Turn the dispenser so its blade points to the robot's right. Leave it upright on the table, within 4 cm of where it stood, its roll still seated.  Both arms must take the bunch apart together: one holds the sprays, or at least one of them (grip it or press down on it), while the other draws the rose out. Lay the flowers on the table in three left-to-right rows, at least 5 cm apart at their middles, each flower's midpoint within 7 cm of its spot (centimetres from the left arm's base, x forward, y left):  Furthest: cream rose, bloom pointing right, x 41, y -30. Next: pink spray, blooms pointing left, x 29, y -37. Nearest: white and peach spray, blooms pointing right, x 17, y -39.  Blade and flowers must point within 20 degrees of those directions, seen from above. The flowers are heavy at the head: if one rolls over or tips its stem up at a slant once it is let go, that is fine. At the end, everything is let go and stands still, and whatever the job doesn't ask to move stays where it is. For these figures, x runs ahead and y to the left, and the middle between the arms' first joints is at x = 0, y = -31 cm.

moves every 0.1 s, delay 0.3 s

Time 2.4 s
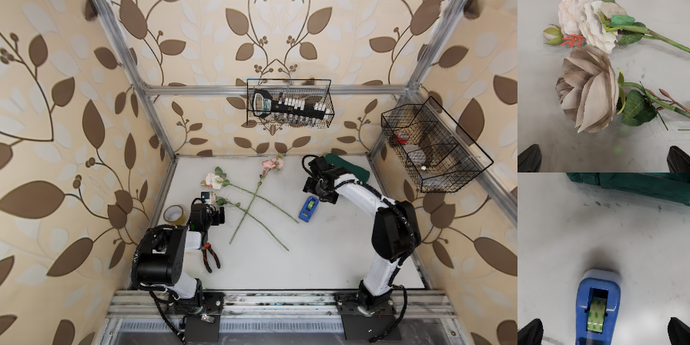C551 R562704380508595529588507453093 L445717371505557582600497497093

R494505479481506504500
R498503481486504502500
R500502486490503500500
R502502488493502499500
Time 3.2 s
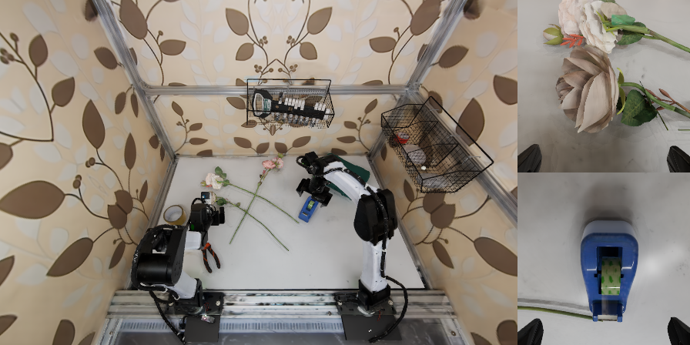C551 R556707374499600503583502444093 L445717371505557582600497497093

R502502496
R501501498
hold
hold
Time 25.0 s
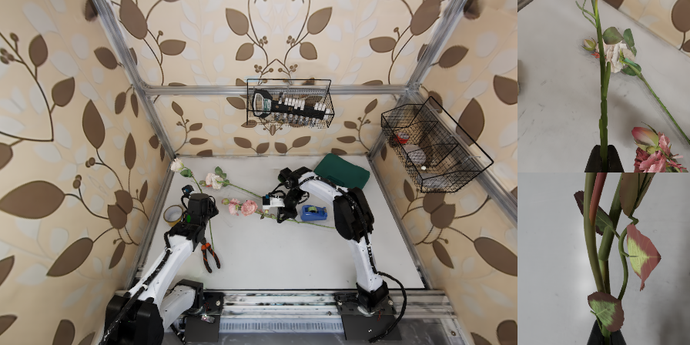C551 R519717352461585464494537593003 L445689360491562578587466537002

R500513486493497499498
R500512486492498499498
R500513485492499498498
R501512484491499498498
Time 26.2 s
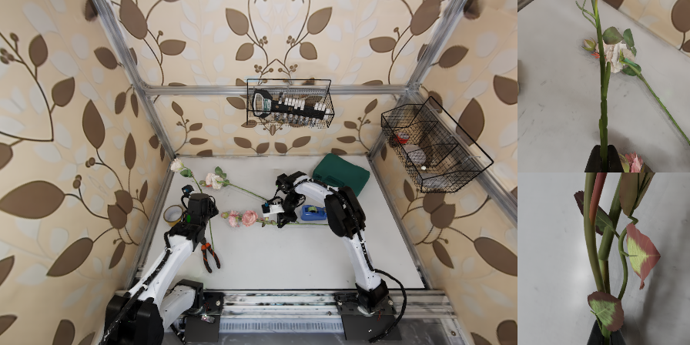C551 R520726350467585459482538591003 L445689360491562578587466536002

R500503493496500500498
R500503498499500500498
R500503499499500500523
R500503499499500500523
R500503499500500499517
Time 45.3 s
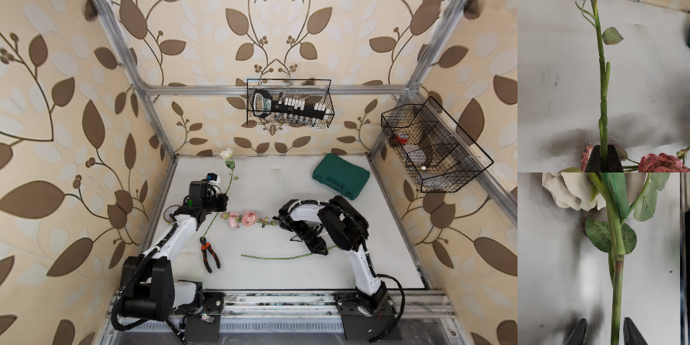C551 R565724326565570471519448416026 L467692370546564561589464470001

R545424510514472497500 L542512502501541496499
R558428510510469492500 L542514499500541496499
R562438510507468489500 L543518496499542496499
R561446511506469488500 L543520495498542495499
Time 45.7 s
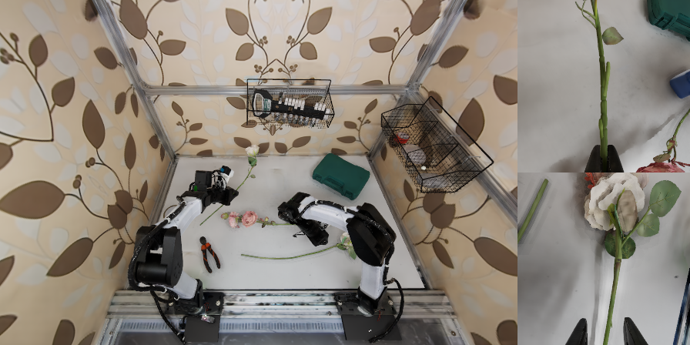C551 R565706331556583500539473412026 L478694377565562543573465441001

R551457510505471488500 L541523493497541495499
R542465510504474489500 L539525490496541495499
R532474508503479489500 L537526488495540495499
R525480506502484489500 L536527486494540494499
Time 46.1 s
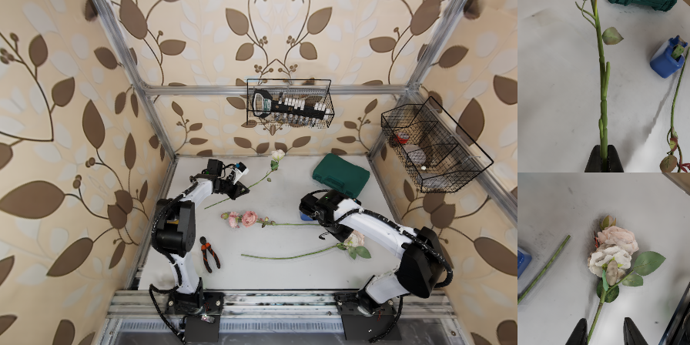C551 R580690334552583521560483422026 L490700383576562517546466418001

R518485504501489489500 L528537481492536495499
R513488502500493490500 L520546476490532496499
R512489500501495491500 L509544472488522496499
R512490499501497491500 L503537472488514496499
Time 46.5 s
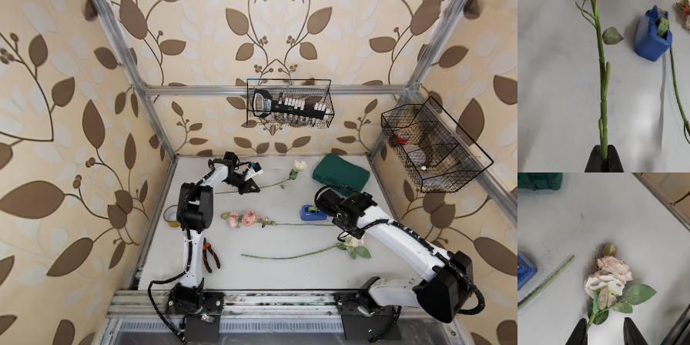C551 R586686336549582531570484430026 L500708388577563494517470406001

R512490499501498492500 L500524475489507496499
R512490498502499492500 L501514483492503495499
R511491498501499493500 L502512486492501495499
R509492497501499494500 L502515486491501495499
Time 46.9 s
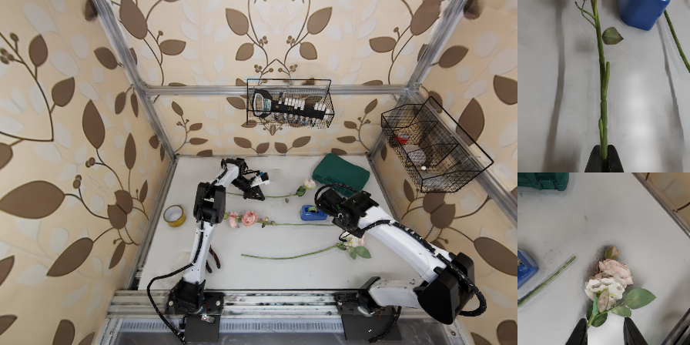C551 R586686336549581532573483433026 L504723385573564474495467406001

R507495498500500496500 L502514487491500496499
R504498499 L502513487491500496499
L502510487491500496499
L502509486491500496499
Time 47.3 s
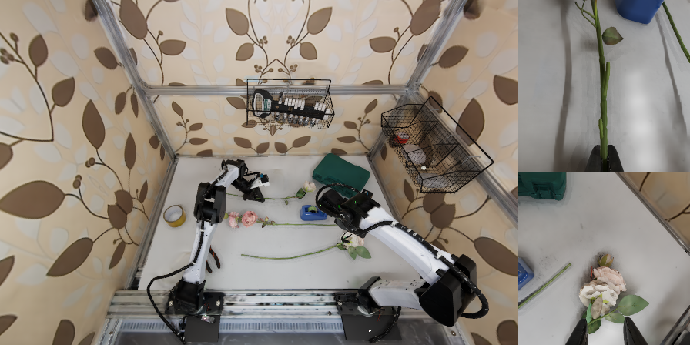C551 R588684336553578534572480434026 L504724385573564474494468405001

L501509486490500496499
L501509485490500496499
L501508487491500497499
L500505489492500498499
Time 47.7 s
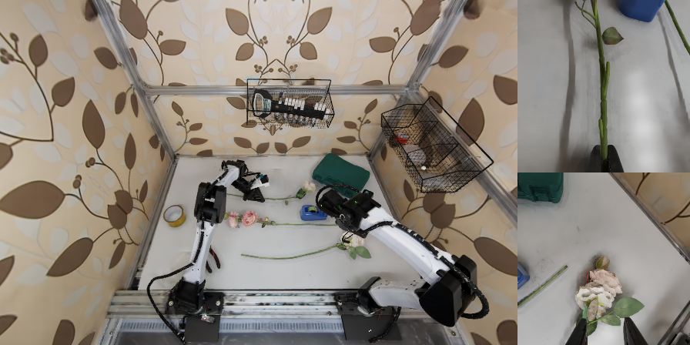C551 R589683336554577534572479434026 L505725384573563474493468405001

L499503492495500500499
L498502495496500501499
L497502497
L497502499
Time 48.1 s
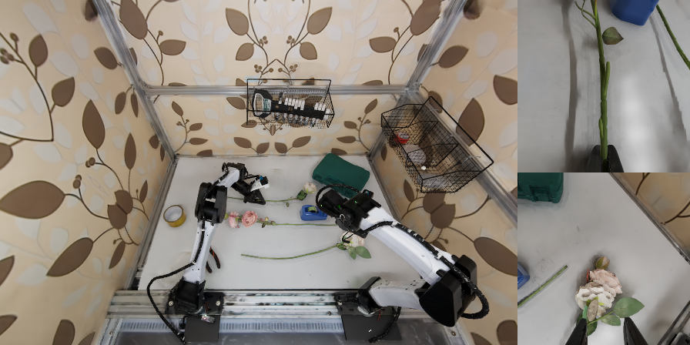C551 R589683336554577534572479434026 L505726382576558470491463407001

L498502500
L498502501
L498502501
L498502502
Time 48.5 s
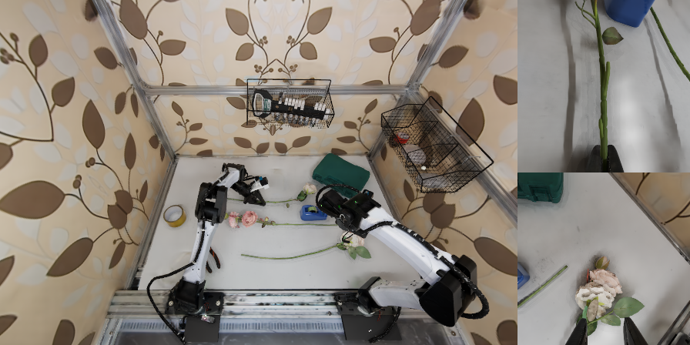C551 R589683336554577534572479434026 L505726381576557468491461409001

L498502502
L498502501
L498503501
L498503501
L498503501
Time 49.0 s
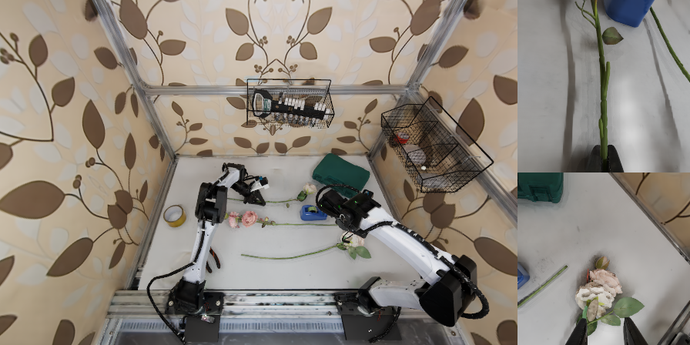C551 R589683336554577534572479434026 L505726381576557468491460409001

L498502501
L499502501
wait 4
L499501501501499501524
L499501501501499501524
L501499500500499499517
L501501504504501499500
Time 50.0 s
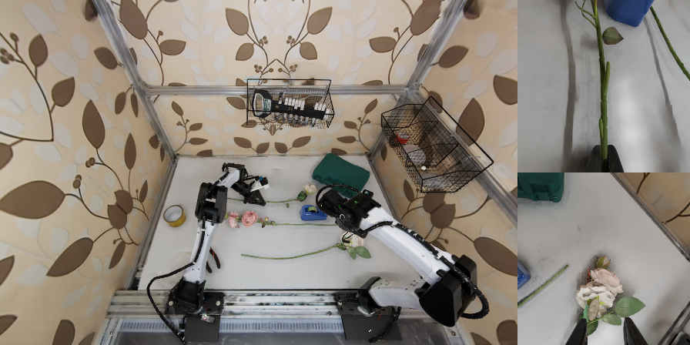C551 R589683336553577534572479434026 L505726381575558468491461409004

L501502504504501499500
L501502505505501499500
L500495505505501499500
L499488505505501499500
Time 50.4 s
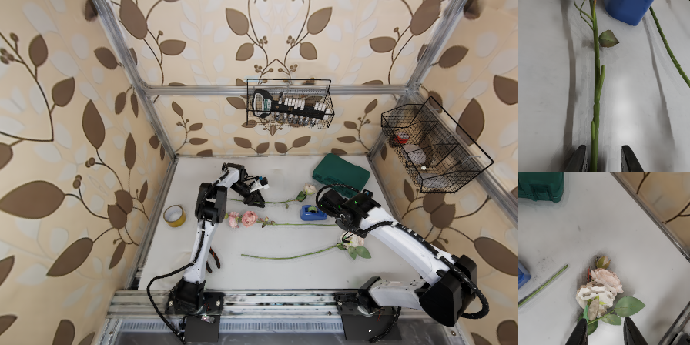C551 R589683336553577534572479434026 L505726380575557467493457410023

L495470503507501499500
L491452502509501498500
L488440498511501498500
L489429495513501494500
L494432494512501492500
L499441495511502491500
L503458497508502491500
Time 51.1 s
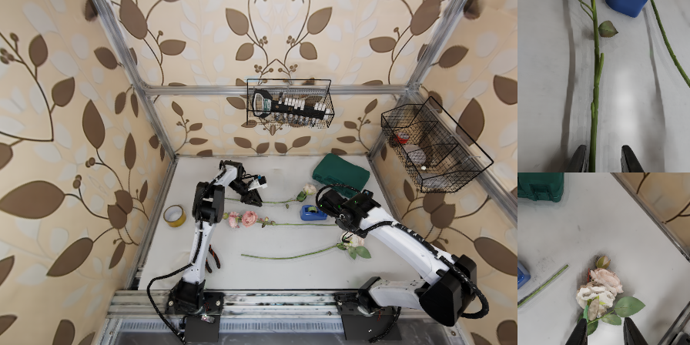C551 R589683336553577534572479434026 L500719379571564470496461408024

L505471496505502492500
L506475497504502492500
L506474498505502491500
L507473499505502491500
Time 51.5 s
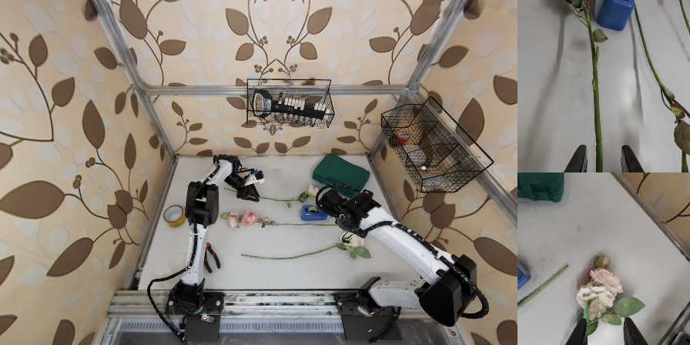C551 R589683336553577534572479434026 L498711379571565473496466406024

L507473499505501491500
L507474500504501491500
L507477500503500491500
L506484501502500493500
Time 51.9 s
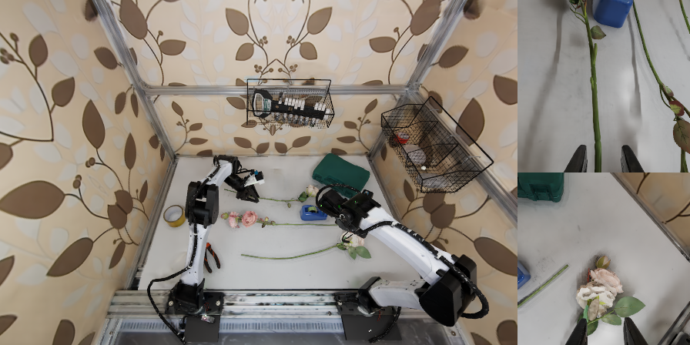C551 R589683336553577534572479434026 L498711378571565473494467406024

L504492501500500495500
L502498501
hold
L501501502
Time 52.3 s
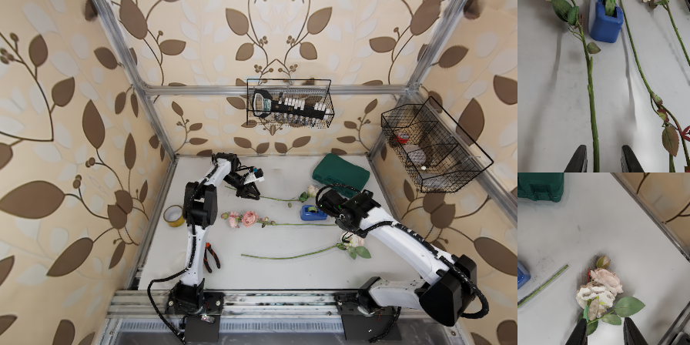C551 R589683336553577534572479434026 L499705378575561475492471405024

L500502502
L500503501
L500505500
L500505500
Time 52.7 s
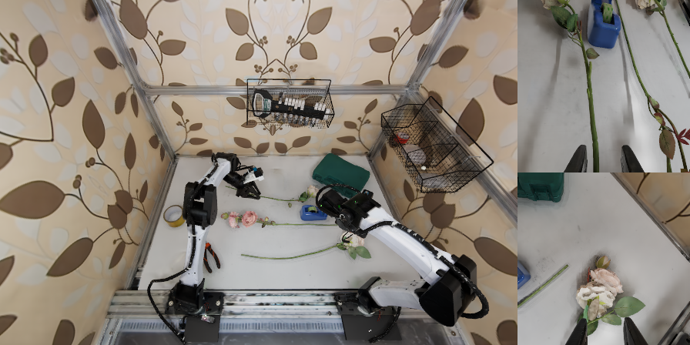C551 R589683336553577534572479434026 L499703378576560475491471405024

L500505500
L500505500
L500505500
L500505500
L500505500
L500504500
L500502500
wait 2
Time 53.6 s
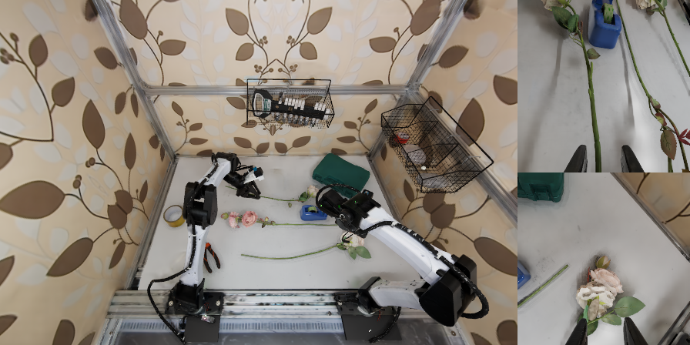C551 R589683336553577534572479434026 L499704378576560475491471405024

hold
L503504500502500500522
L506508501503499500522
L511516501504499499512
L516519501506499498500
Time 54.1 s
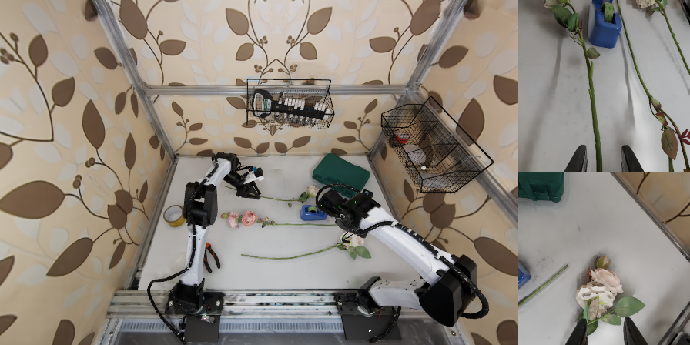C551 R589683336553577534572479434026 L499704379576560475491471405034

L521518503509499497500
L524515505512499496500
L524510508513499495500
L523506511515498494500
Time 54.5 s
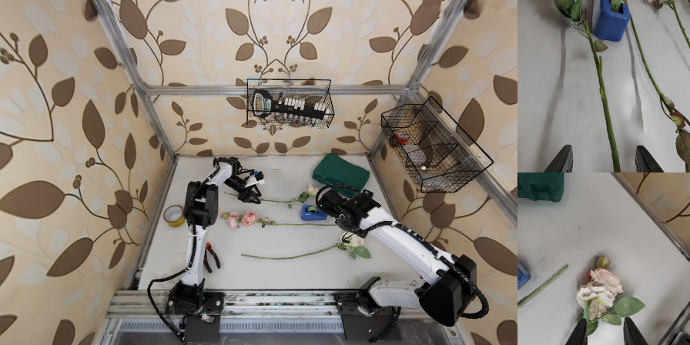C551 R589683336553577534572479434026 L502713378576560476493470405045

L523503513516498494500
L524504512515498493500
L523502512515499494500
L522500512514499494500
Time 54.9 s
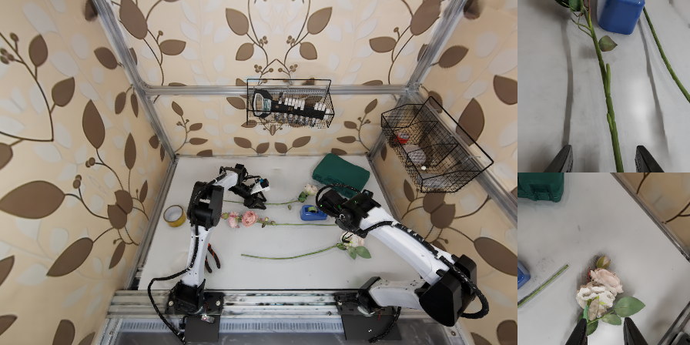C551 R589683336553577534572479434026 L507723377577560480494475403045

L518498510512499495500
L514499508510499496500
L510500505508499497500
L508501503506499498500
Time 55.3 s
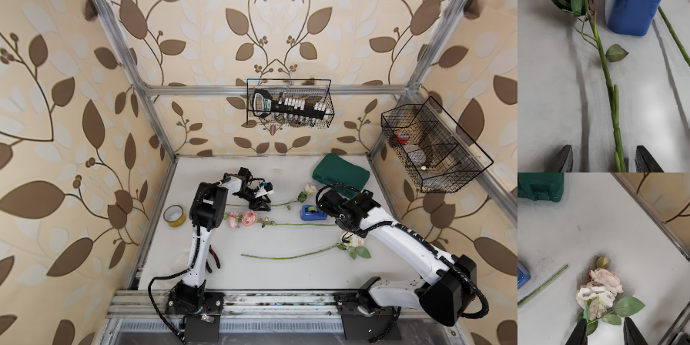C551 R589683336553577534572479434026 L513726379580558486494484401045

L505500501504499500500
L503500500503499501500
L502500499
L502500498
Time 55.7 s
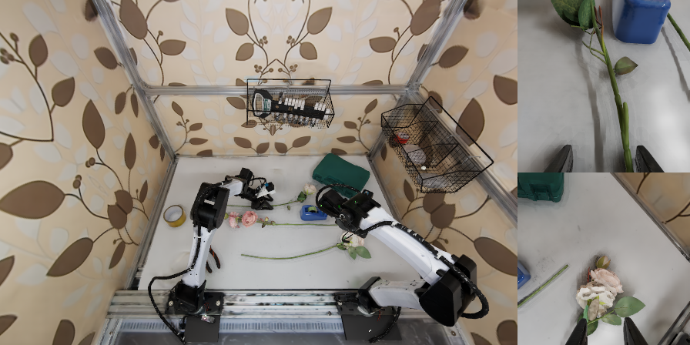C551 R589683336553577534572479434026 L515726381582556489494489401045

L502500498
L501500498
hold
hold
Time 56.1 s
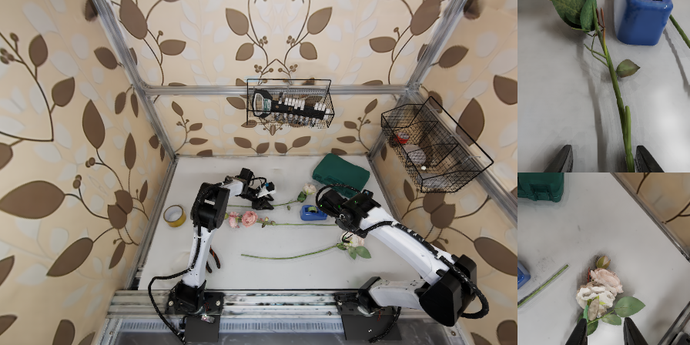C551 R589683336553577534572479434026 L516727381583555490495490401045

hold
hold
hold
hold
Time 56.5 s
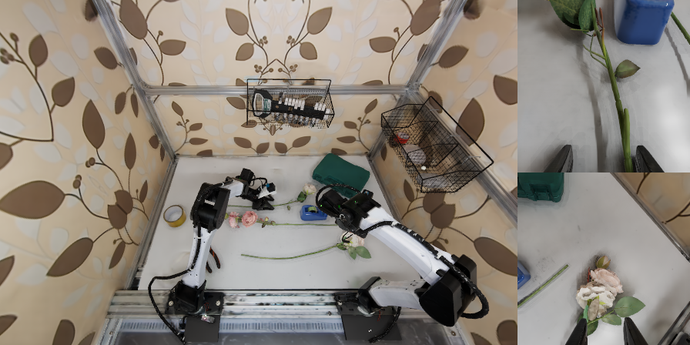C551 R589683336553577534572479434026 L516727381582557491495492400045

hold
L499498499
L499496500
L499494499
L499491499
L499487500500501499508
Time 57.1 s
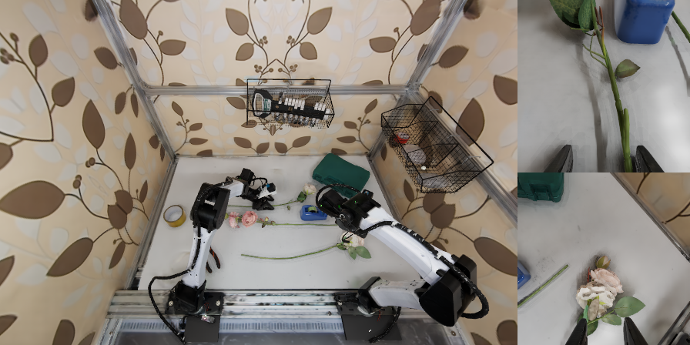C551 R589683336553577534572479434026 L516727381582557491495492400045

L499483500501501499508
L499475502502501498505
L499466504503501497500
L499453507505501496500
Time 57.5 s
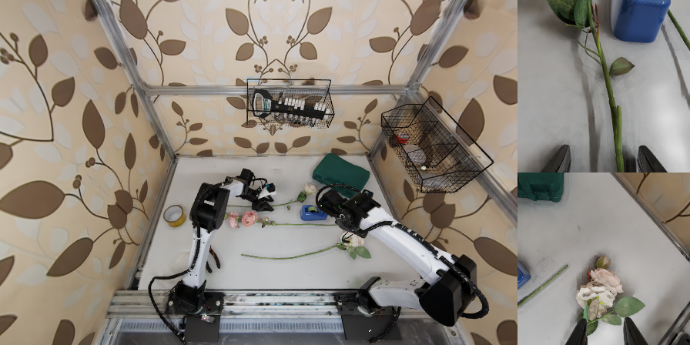C551 R589683336553577534572479434026 L515726379580559489496488401052

L499443509506501496500
L499440511506501496500
L497441511506501496500
L496454509505501496500
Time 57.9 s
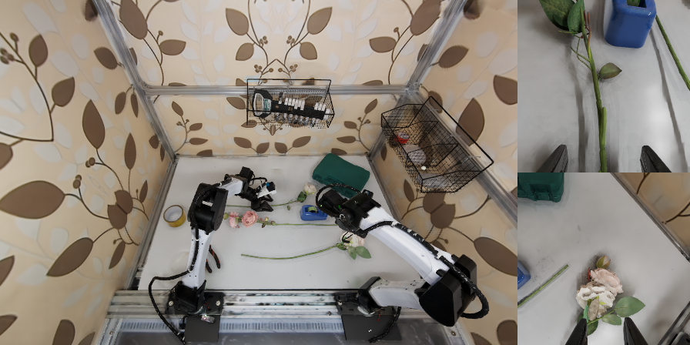C551 R589683336553577534572479434026 L514719378580559488496485401053

L495465507504501496500
L496477506503501496500
L498481507504501496500
L500482508505502496500
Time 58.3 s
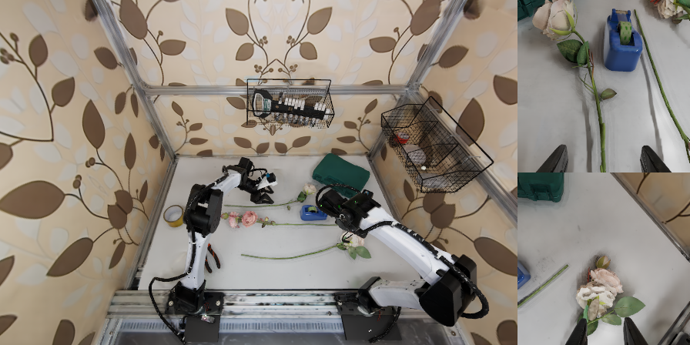C551 R589683336553577534572479434026 L514707379580559489496487401053

L500482510506501495500
L501482511507501495500
L501484510506501495500
L501484510506501495500
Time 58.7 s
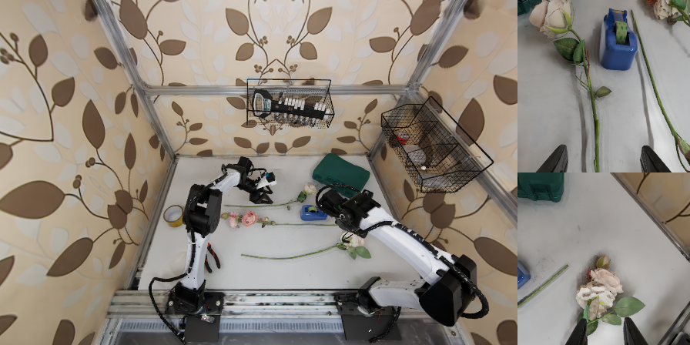C551 R589683336553577534572479434026 L513706378579560488496485401053

L502486507505501496500
L502491503503501497500
L502495500
L502497499
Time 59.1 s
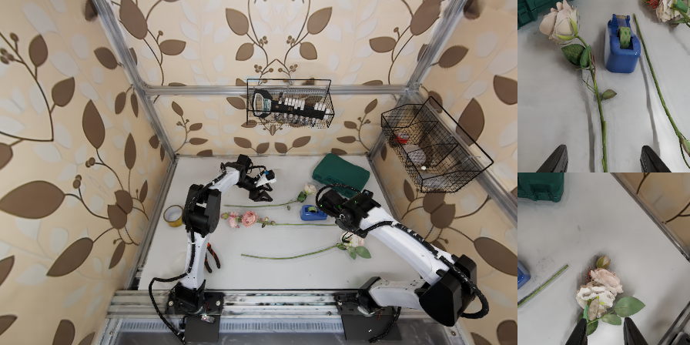C551 R589683336553577534572479434026 L513704380580559490496489401053

L501498500
hold
hold
hold
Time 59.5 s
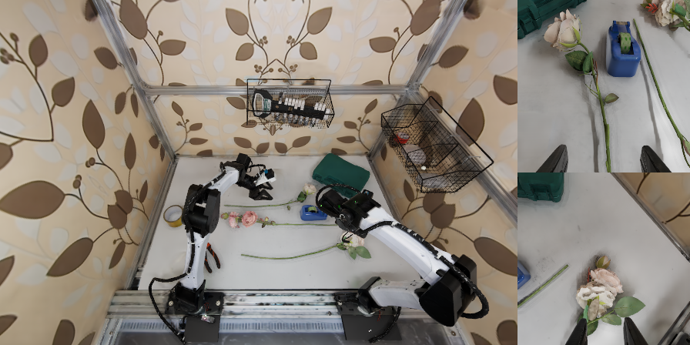C551 R589683336553577534572479434026 L513702381581557490495491401053

hold
hold
hold
hold
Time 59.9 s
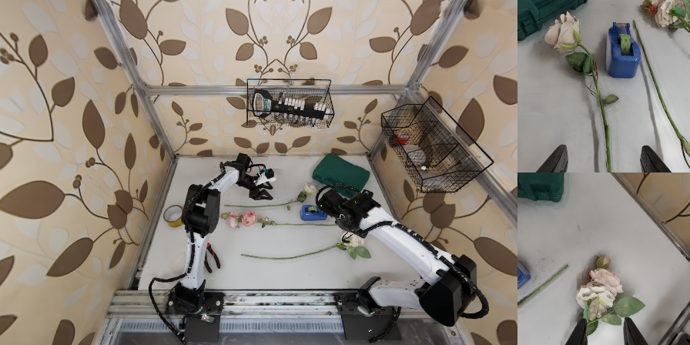C551 R589683336553577534572479434026 L513702381581557490495491401053

hold
hold
hold
hold
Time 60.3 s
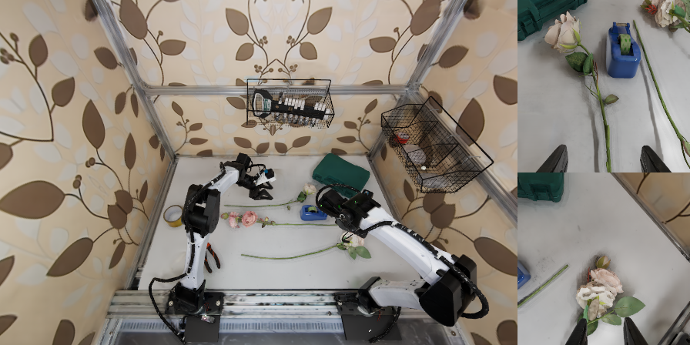C551 R589683336553577534572479434026 L513702381581557490495491401053

hold
hold
hold
hold
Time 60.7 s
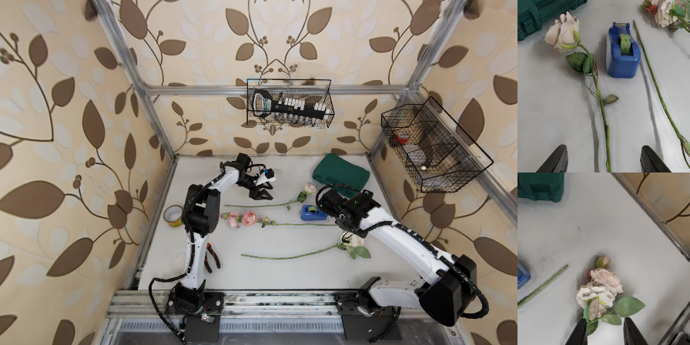C551 R589683336553577534572479434026 L513702381581557490495491401053

done
